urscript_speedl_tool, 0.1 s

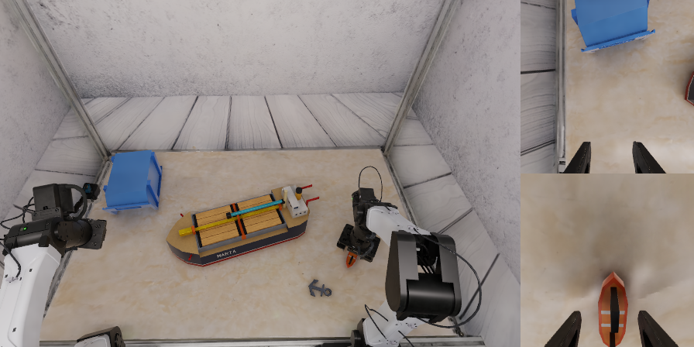R 280 835 417, 4 100 9, 87 1 -50, 55. L -429 664 389, -15 84 53, 98 19 -3, 36. Camera 865, 0 75 66, 100 1 0

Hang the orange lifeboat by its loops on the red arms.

speedl(in_tool([0.002, -0.003, -0.004, 0.00, 0.00, 0.00]), a=5) # right
rq_move(100) # right
speedl(in_tool([0.000, 0.000, 0.000, 0.00, 0.00, 0.00]), a=5) # left
rq_move(155) # left
